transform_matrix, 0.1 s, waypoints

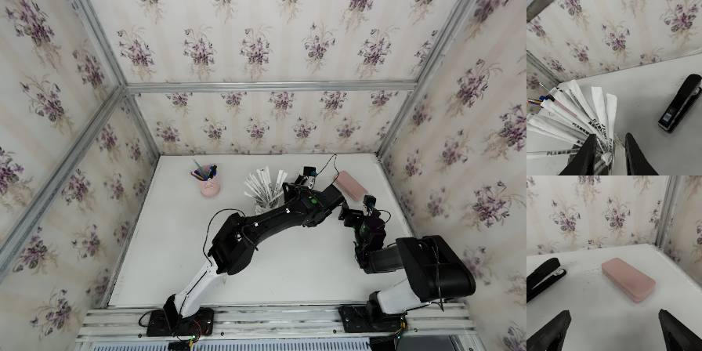R 364 -314 118, 98 -13 -17, -14 -99 -4, 84. L 404 -53 190, 88 36 -30, 22 -88 -42, 27. Camera -126 51 877, 65 -1 -76, -2 -100 0
right matrix: 0.163 -0.142 0.976 0.364 -0.066 -0.989 -0.133 -0.314 0.984 -0.042 -0.171 0.118; gripper: 0.084
left matrix: 0.421 0.219 0.880 0.404 -0.303 -0.880 0.365 -0.053 0.855 -0.421 -0.304 0.190; gripper: 0.027

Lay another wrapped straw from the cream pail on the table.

right matrix: 0.163 -0.142 0.976 0.364 -0.066 -0.989 -0.133 -0.314 0.984 -0.043 -0.170 0.118
left matrix: 0.421 0.227 0.878 0.430 -0.300 -0.879 0.372 -0.043 0.856 -0.420 -0.302 0.175
